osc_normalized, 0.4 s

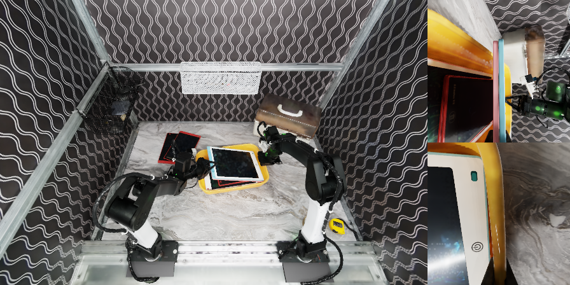R 396 -197 57, 14 13 -98, 15 -98 -11, 8. L 351 60 120, 51 -79 -34, 8 -35 93, 10. Camera -119 58 882, 62 0 -78, 1 -100 0

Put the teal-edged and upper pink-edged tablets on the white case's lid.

[0.021, -0.037, 0.036, -0.032, -0.028, 0.006, 0.40, -0.007, -0.005, 0.002, -0.004, 0.004, -0.014, 1.00]
